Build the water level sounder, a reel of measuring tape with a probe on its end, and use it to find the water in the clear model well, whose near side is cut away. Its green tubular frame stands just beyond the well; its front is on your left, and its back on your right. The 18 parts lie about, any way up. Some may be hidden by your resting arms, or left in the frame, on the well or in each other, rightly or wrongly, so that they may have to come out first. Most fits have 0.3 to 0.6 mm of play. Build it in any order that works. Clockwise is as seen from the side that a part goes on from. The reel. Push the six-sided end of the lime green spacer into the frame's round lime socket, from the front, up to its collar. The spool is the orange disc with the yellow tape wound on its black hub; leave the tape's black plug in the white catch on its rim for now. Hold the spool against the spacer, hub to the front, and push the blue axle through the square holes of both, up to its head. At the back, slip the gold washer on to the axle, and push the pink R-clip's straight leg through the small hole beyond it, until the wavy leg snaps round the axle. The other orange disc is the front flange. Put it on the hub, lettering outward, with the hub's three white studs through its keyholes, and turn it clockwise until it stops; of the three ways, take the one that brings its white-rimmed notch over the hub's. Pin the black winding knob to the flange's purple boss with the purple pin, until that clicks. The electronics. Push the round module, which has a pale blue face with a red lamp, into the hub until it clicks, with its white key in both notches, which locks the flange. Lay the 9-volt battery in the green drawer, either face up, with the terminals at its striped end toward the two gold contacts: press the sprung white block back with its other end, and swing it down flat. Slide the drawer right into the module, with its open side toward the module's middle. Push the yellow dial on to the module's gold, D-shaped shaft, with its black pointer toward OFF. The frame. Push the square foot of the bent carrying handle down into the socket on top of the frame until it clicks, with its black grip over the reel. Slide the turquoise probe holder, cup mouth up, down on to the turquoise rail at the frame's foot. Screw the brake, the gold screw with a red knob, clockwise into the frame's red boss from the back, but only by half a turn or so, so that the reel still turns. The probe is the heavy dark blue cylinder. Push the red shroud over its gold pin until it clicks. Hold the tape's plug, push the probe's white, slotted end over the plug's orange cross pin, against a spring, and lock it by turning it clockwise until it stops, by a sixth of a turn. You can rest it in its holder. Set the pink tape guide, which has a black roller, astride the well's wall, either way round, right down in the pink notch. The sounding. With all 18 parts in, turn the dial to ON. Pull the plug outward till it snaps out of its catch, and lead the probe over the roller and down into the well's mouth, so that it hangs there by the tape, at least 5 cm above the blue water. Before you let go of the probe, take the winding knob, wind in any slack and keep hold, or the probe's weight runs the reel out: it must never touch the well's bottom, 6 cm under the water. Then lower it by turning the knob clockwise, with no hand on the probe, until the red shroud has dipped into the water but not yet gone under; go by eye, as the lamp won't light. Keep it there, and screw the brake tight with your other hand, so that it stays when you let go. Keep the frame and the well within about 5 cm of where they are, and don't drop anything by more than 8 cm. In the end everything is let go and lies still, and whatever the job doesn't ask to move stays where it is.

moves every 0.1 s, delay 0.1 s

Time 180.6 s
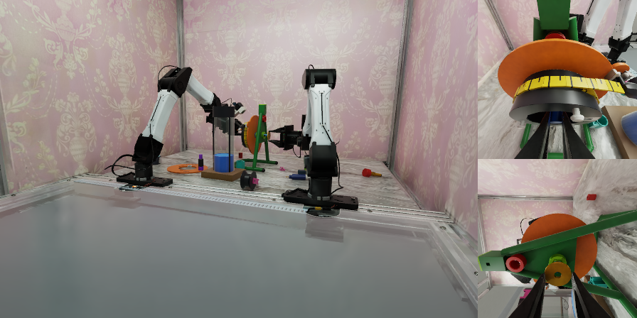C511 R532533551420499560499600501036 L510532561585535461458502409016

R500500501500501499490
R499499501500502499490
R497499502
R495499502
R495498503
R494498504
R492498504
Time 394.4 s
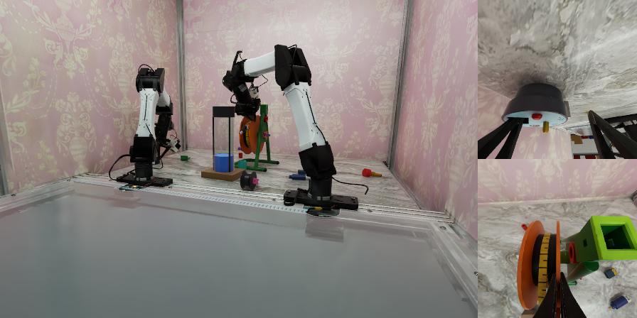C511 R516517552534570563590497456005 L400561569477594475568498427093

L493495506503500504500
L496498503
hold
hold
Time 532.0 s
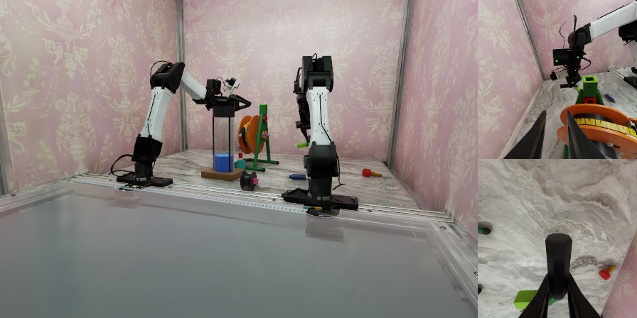C511 R576535552526594520597475492023 L513499578598506479478522405029

R476428511517466473490
R475425513519467471490
R473421515522469469490
R472420516524471468490
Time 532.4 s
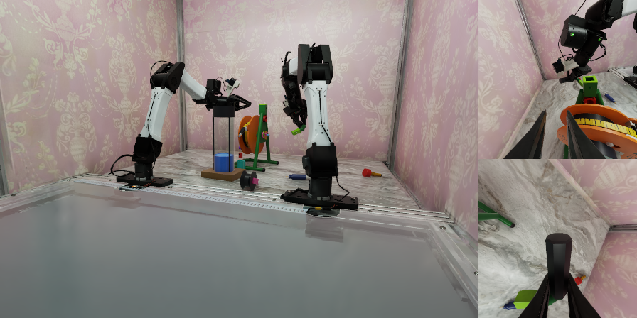C511 R567520554535585540588455518023 L513499578598506479478522405029

R471420516525474467490
R470418517527476467490
R468418517529480467490
R465417515530484468490
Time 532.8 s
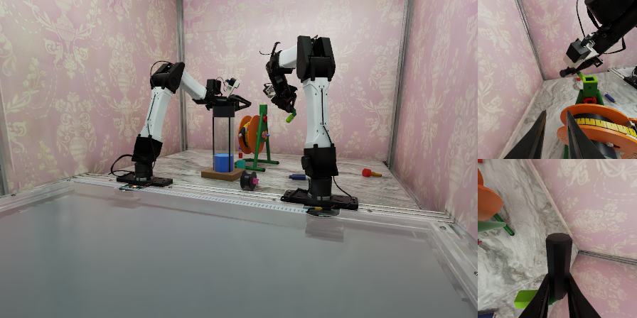C511 R554504557540564565562428532023 L513499578598506479478522405029

R461417513532489470490
R458417510534493472490
R457422505534498476490
R457426501534501480490
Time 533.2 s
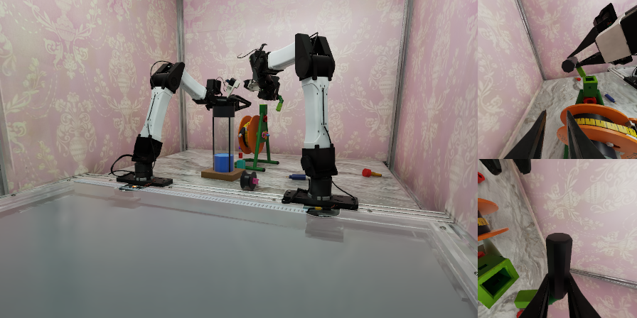C511 R537490561541536584530408524023 L513499578598506479478522405029

R461442498531505486490
R463463497527507491490
R480487497519508496490
R495499497514507500490
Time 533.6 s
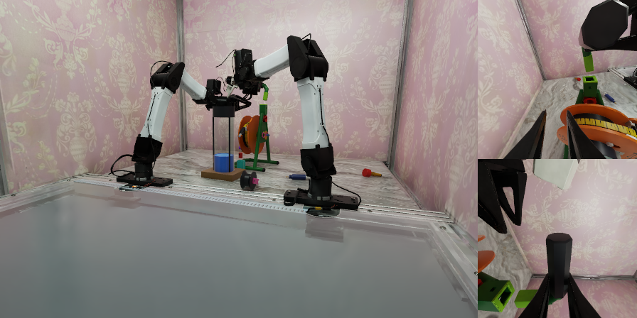C511 R520480562542508590512401503023 L513499578598506479478522405029

R507492496512505503490
R510483496511504505490
R508483497509503504490
R507484497508502504490
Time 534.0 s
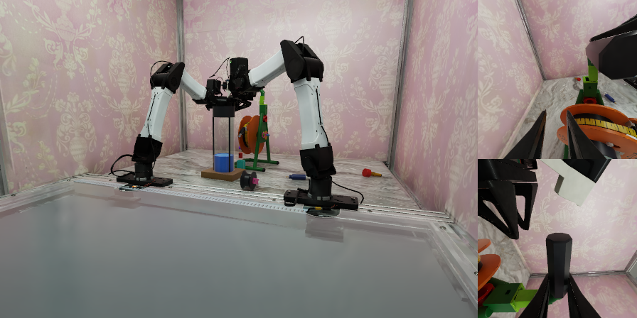C511 R518483561545502589510400498023 L513499578598506479478522405029

R506486498507501504490
R506488498506501503490
R506489498505501503490
R505489498504501503490
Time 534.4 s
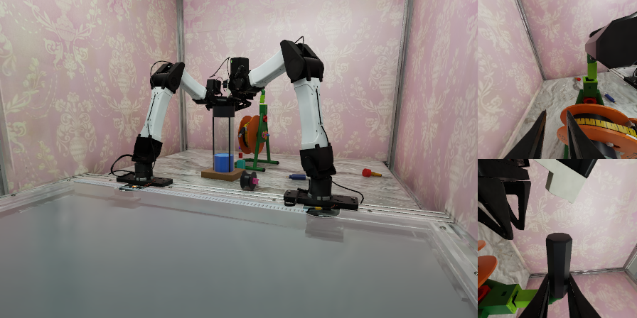C511 R519481561546500589511401495023 L513499578598506479478522405029

R503491498503500502490
R502493498
R501494498
R501495498
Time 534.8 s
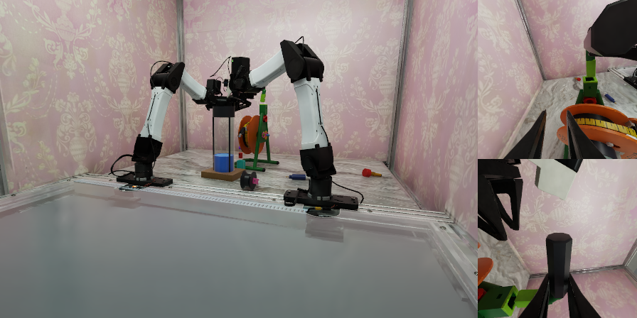C511 R520480561547499588512401492023 L513499578598506479478522405029

R501496498
R501496498
R501497499
hold
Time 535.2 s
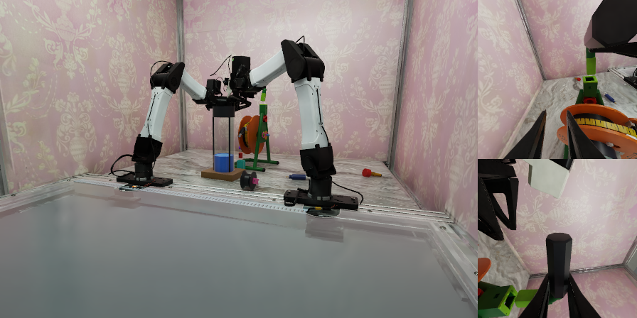C511 R520479561547498588513401491023 L513499578598506479478522405029

R499502501
R499502501
R499502500
R499502500
R499502500
R499502501
R499502501
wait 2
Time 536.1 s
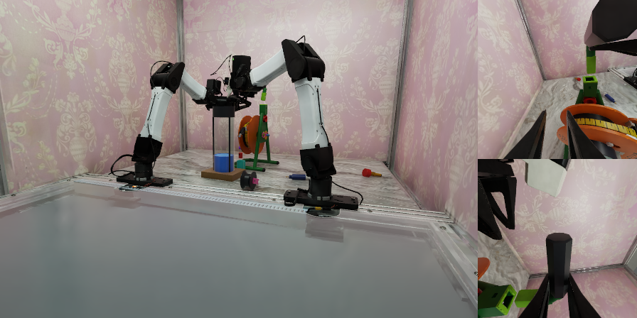C511 R520479561547498588513401491023 L513499578598506479478522405029

hold
R501503501500500501490
R502505502501500502490
R503507503
R504508504501500503490
R502506503502500503490
R500504503502499503490
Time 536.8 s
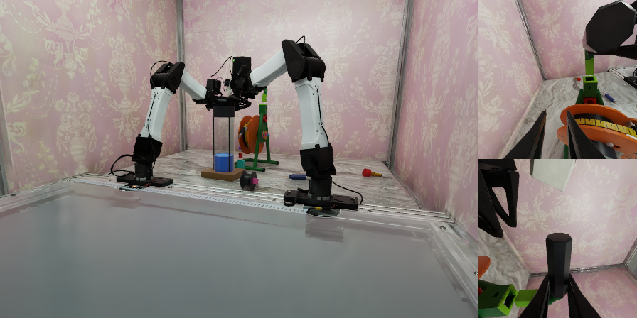C511 R521480561548499588513401492023 L513499578598506479478522405029

R499504502502499503490
R499503502502499503490
R499502502502499503490
R499502502502499502490
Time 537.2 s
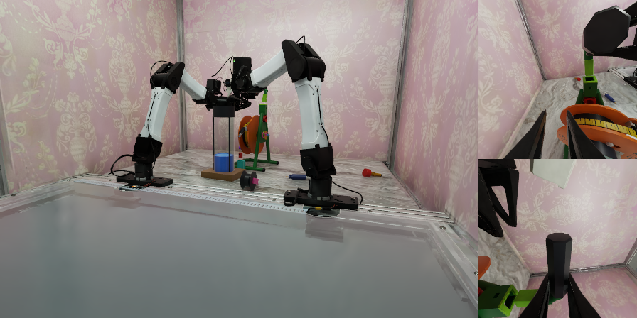C511 R522480561548499588513401492023 L513499578598506479478522405029

R499502502
R499501502
R499501502
R499501502
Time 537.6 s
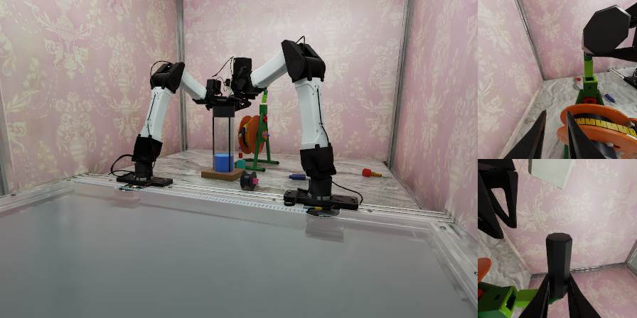C511 R522480561547498588515402490023 L513499578598506479478522405029

R499502501
R499502501
R499502501
R499503501
